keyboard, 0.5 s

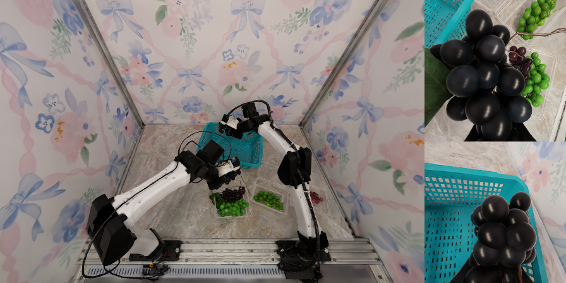R 97 656 605, -60 71 37, 32 -21 93, 32. L 42 617 290, 46 87 17, 33 1 -94, 25. Camera 797, 0 78 63, 100 0 0

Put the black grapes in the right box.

R> d23 r38 s26 i1 e11 j2 x8 L> x7
